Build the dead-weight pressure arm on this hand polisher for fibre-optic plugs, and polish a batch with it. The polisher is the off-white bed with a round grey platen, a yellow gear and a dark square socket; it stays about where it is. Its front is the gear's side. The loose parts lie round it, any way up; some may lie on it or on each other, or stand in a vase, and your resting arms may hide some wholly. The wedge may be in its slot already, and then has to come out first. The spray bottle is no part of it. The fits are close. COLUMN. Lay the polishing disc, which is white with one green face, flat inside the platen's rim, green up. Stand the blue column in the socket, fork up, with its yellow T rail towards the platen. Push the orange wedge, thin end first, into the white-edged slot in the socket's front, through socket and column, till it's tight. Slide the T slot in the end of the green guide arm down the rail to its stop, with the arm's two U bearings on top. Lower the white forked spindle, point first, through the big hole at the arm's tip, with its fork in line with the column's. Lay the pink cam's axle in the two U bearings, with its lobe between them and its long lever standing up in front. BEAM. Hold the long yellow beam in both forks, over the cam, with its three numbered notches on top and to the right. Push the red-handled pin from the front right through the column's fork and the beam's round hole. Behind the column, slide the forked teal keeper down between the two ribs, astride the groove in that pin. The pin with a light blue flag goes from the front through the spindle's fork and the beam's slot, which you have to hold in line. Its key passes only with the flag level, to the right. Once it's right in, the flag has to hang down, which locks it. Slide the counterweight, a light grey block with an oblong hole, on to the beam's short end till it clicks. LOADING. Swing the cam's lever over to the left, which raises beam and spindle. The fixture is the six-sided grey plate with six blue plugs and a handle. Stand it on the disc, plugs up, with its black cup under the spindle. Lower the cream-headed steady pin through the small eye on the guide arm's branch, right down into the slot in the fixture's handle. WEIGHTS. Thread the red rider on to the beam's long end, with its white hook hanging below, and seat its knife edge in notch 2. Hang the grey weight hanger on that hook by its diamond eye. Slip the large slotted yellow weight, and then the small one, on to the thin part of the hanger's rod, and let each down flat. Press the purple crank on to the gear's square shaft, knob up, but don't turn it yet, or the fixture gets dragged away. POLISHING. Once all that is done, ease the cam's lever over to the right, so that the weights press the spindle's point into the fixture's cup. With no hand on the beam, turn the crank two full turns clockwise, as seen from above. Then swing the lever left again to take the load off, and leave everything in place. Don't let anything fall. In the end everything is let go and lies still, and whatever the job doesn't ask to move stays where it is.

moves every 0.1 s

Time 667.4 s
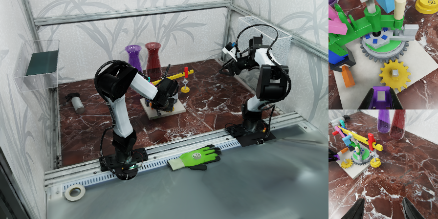C537 R567658552424550541547500588052 L497698528503566575598511486022

L523472529514496487490
L519472526513497488490
L516474522512497489490
L514477520512498490490
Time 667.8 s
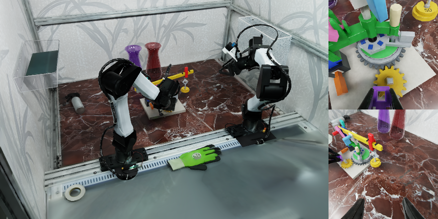C537 R567658552424550541547500588052 L499698531504564577599508488022

L513481518511498491490
L512484517510498492490
L510486516510498492490
L510483516510498492490
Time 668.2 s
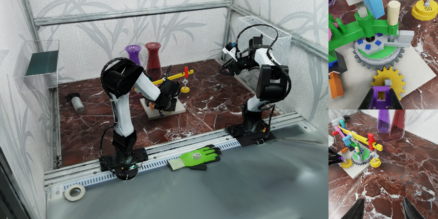C537 R567658552424550541547500588052 L500700531505563577599508488022

L510480516510498492490
L510478516510498492490
L510478516510498492490
L510478516510498492490
L510478515510498492490
L510478515510498492490
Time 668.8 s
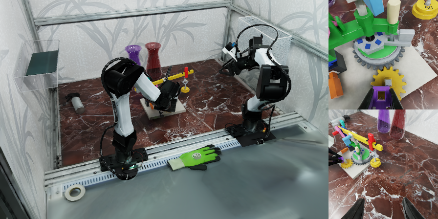C537 R567658552424550541547500588052 L500700531504563578599508488022

L511478515510498492490
L511478514509499492490
L511478514509499491490
L511479514509499491490
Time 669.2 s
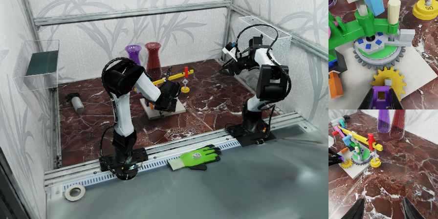C537 R567658552424550541547500588052 L500700531504562578599508489022

L511479514509499492490
L511479514509500492490
L500500500500500500490
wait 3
L500496500
L501492499501501499490
L500489499
L500485499
L499482499
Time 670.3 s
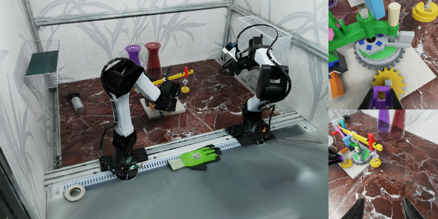C537 R567658552424550541547500588052 L500699531504562579599508489022

L499481499501501499490
L499482499501501499490
L498483498
L498491498500502500490
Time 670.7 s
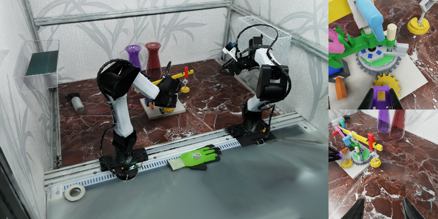C537 R567658552424550541547500588052 L501693532506559581599505489022

L499497499
L500500501500503500490
L502501502500504499490
L504502503500504499490
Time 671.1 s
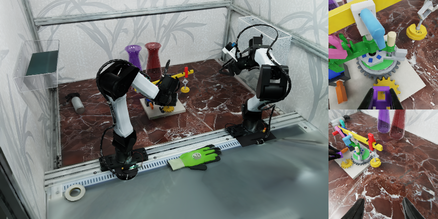C537 R567658552424550541547500588052 L501691533507556582599503489022

L504505503500504500490
L505507502500505500490
L505507502500505500490
L503506500499504501490
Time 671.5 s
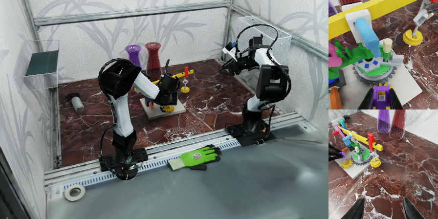C537 R567658552424550541547500588052 L503691536510554584599500488022

L501508498498504502490
L499509496497503502490
L499509496497503502490
L498510495496503503490
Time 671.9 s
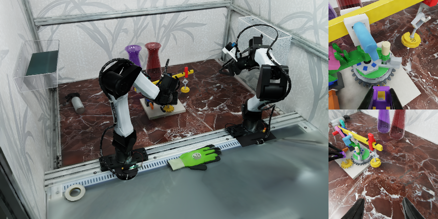C537 R567658552424550541547500588052 L503690536511553584599499487022

L498510495496503503490
L497510495496502503490
L498509494497502503490
L498508495497501503490
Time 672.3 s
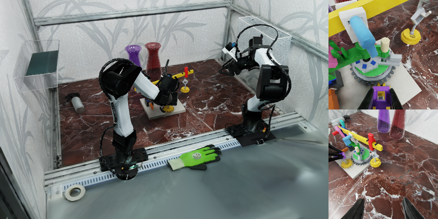C537 R567658552424550541547500588052 L503692535512555583599501485022

L498505497
L499502499
hold
hold
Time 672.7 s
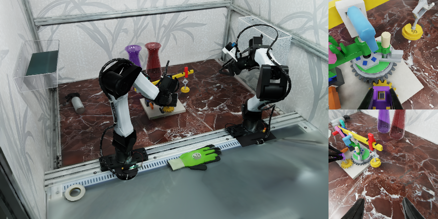C537 R567658552424550541547500588052 L503693535512556582599502485022

hold
L501500500
L501501501
L500502501
L501503501
L501502501
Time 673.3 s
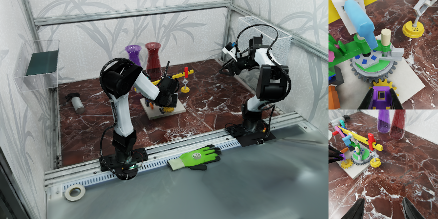C537 R567658552424550541547500588052 L503694535511557581599503485022

L501502501
L501501501
L501501502
L502500502
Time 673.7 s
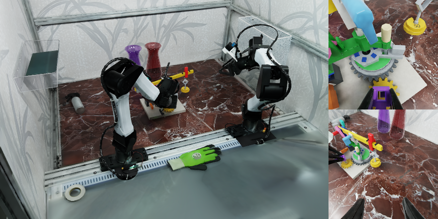C537 R567658552424550541547500588052 L502696534511558581599503485022

L502500502
L502499502
L502499502
L501500502
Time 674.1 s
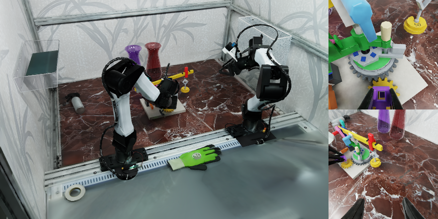C537 R567658552424550541547500588052 L502697534511557581599503485022

L501500502
L501499501
hold
hold
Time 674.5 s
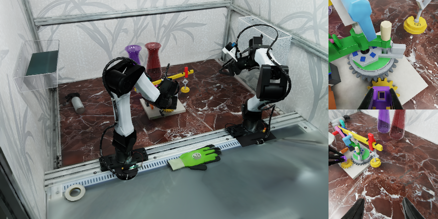C537 R567658552424550541547500588052 L503697535511557581599503485022

L501498501
L501498501
L501498501
hold
hold
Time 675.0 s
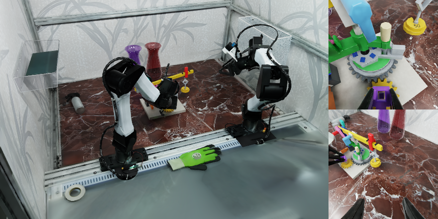C537 R567658552424550541547500588052 L503697535512556582599502485022

hold
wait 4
L499502500
L499503500
L500505500
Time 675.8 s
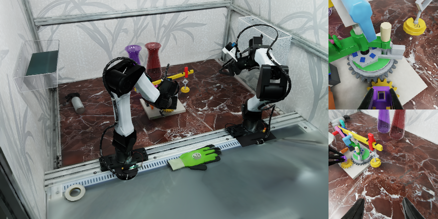C537 R567658552424550541547500588052 L503697535512556582599502485022

L500506501
L500505501
L500502501
hold
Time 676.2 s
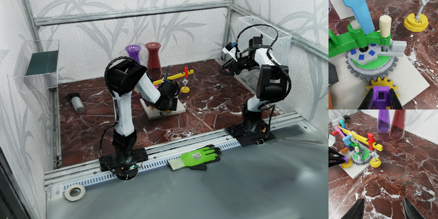C537 R567658552424550541547500588052 L503699535511556582599503485022

L500498501
L500498501
L500498501
L500498501
hold
L500498501
hold
L500498501
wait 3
L501498501
L501498501
L501500501
L500503501
L500505501500501500490
L501507501
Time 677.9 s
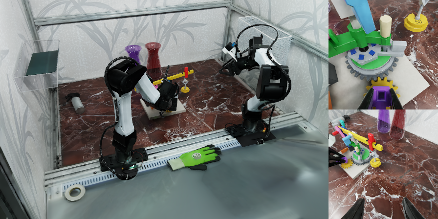C537 R567658552424550541547500588052 L503699535512556582599502484022

L501508501
L501509501
L501508501
L501508501499501500490
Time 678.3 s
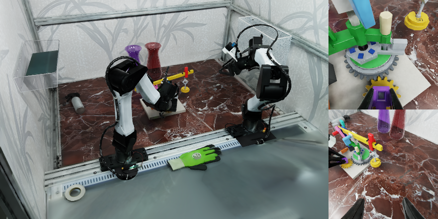C537 R567658552424550541547500588052 L503700535512556582599501484022

L501507501
L501506501
L501505501
L501505501
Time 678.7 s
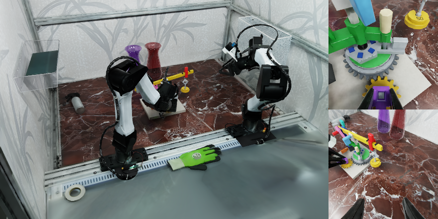C537 R567658552424550541547500588052 L503701535513556582599501484022

L501504501
L501503501
L501502501
hold
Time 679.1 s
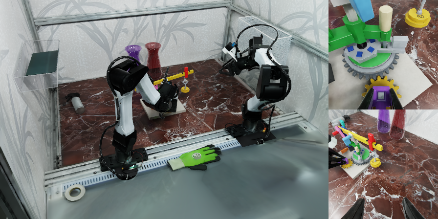C537 R567658552424550541547500588052 L503702535513557581599501484022

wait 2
L500500501
L500498500
L500498500500500499517
L500498500500500499517
L500498500500500499515
L501501498
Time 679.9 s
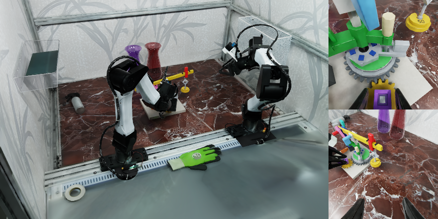C537 R567658552424550541547500588052 L503701536513555582599500485037

L502503496
L501503496
L501500492
L500497488
L498490481
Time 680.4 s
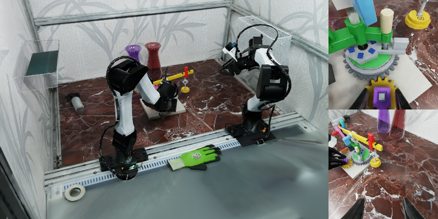C537 R567658552424550541547500588052 L503701534513556582599500484037

L496484474
L493483471
L490485471
L480496470497492504500
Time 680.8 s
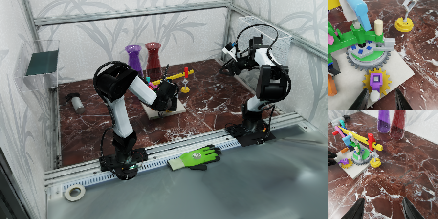C537 R567658552424550541547500588052 L504693527517554582598498481037

L472506468496487506500
L463519477496481507500
L459527487498477508500
L459524499502474506463
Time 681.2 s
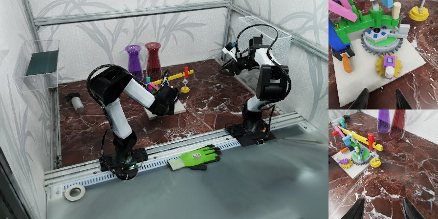C537 R567658552424550541547500588052 L496697520503557582600503495027

L463519505505473504463
L469508511510473501484
L474499514514473499500
L477494516516474498500
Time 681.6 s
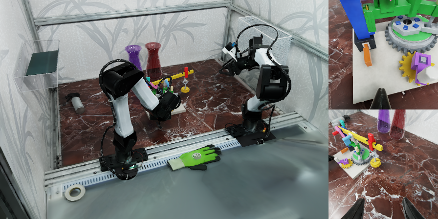C537 R567658552424550541547500588052 L488704522482554583598507517000

L479490518518475497500
L485487514515481497500
L488491511512487498500
L491495508508492498500
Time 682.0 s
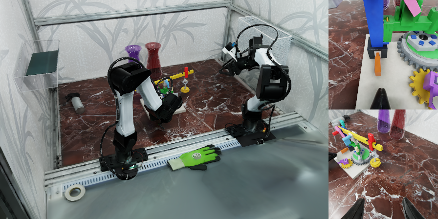C537 R567658552424550541547500588052 L486703526471545584595501532000

L492501507505494500500
L493504506503495501500
L493503504503496501500
L493502504503497501500
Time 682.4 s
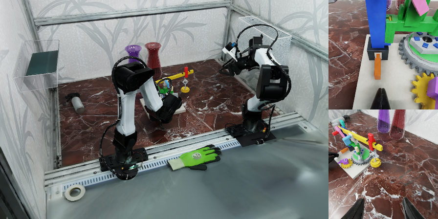C537 R567658552424550541547500588052 L485704528470544585594499534000

L493501504503497501500
L492503503501497503500
L492506501500498504500
L492505500500498504500
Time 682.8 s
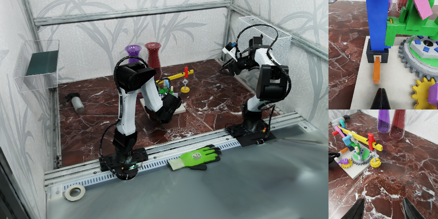C537 R567658552424550541547500588052 L485705529470542585594497535000

L493503499500498504500
L493502498500498503500
L493502498499498504500
L493502498499498504500
L493502498499498504500
L493503497499498504500
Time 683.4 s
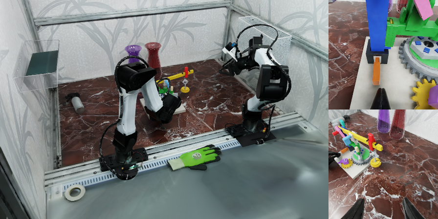C537 R567658552424550541547500588052 L485705530469542585593497535000

L494503497499499503500
L495502498499499503500
L497501498
hold
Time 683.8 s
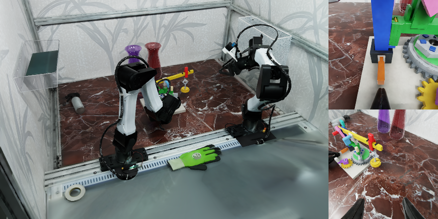C537 R567658552424550541547500588052 L483705529467542585593500536000

hold
hold
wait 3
L500500503
L500500505
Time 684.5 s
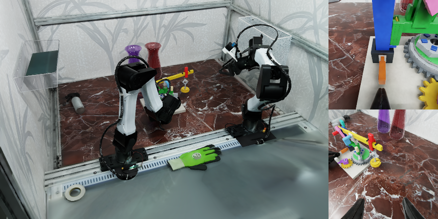C537 R567658552424550541547500588052 L483706529466542584593501537000

L499500506
L500500508
L502499508
L503499508501502497500
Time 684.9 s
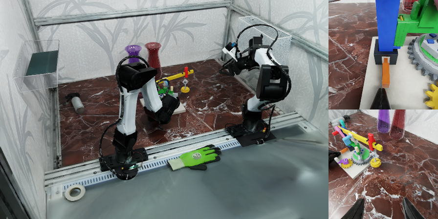C537 R567658552424550541547500588052 L481706530465541584593503538000

L504498508501502497500
L505498508501502497500
L505498507501502497500
L504498508501502497500
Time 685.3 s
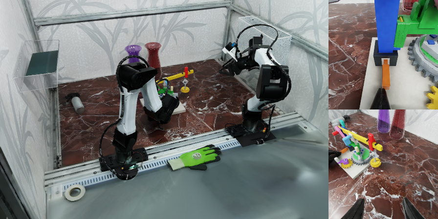C537 R567658552424550541547500588052 L481706530465541584593503537000

L504498509501502496500
L503497510501501496500
L503497509502501496500
L503497509502501495500
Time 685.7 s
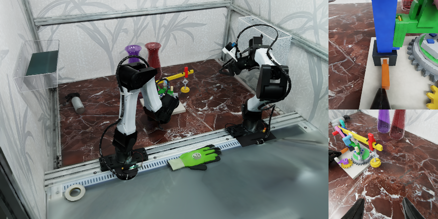C537 R567658552424550541547500588052 L481707530465542584593504536000

L503497509502500495500
L503496509502500495500
L503496509502500495500
L503496509502500495500
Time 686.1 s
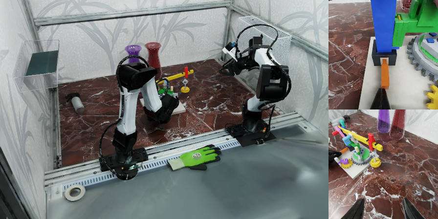C537 R567658552424550541547500588052 L481707531466542584593504536000

L503496509503500495500
L503496508503500496500
L503496508503500496500
L503496508503500496500
L503496508503500495500
L503495508503500495500
L503495508503500495500
L503496508503500495500
L503496508503500495500
L505495502502500496500
L507495496502500497500
L508494494502500497500
L509492492502500496500
L511480487504500493500
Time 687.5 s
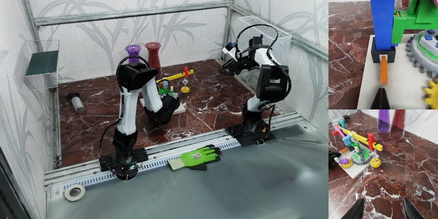C537 R567658552424550541547500588052 L482707529466543584593504536000

L511470481505499491500
L507463485508497486500
L500465491509495482500
L495469496509495481528
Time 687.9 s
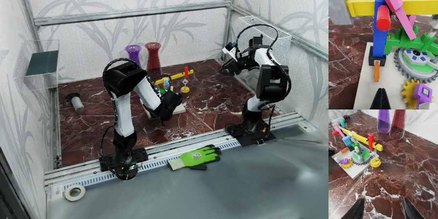C537 R567658552424550541547500588052 L486697526472540587593489535000

L493471499509496479528
L493472500510497478519
L495473500510499478500
L497472501511500477500
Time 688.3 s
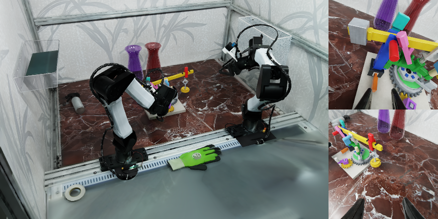C537 R567658552424550541547500588052 L483686527475535590585464538027

L498469501512501476500
L498467502514502476500
L498467502514503476500
L498471510514503478500
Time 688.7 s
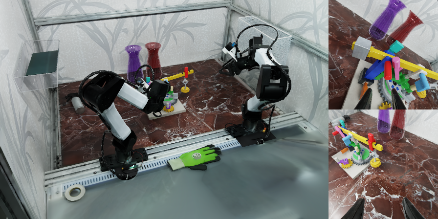C537 R567658552424550541547500588052 L480676528480528594575443533027

L497474519513504479500
L502482516509504485500
L507489508506505490500
L512493502504506494500
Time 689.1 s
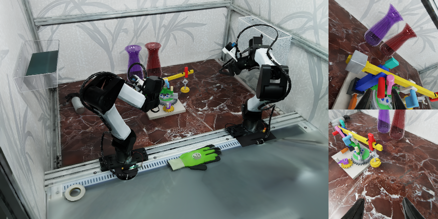C537 R567658552424550541547500588052 L477672532481523596567432529027

L510494501503505495500
L509496500502505496500
L508497500502504497500
L506497499502503497500
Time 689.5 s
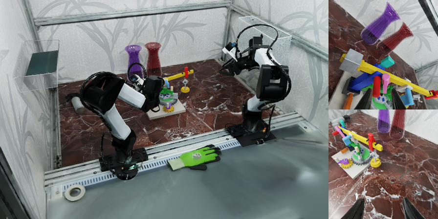C537 R567658552424550541547500588052 L478671533484522596566430526027

L504498499501502498500
L502500499
hold
hold
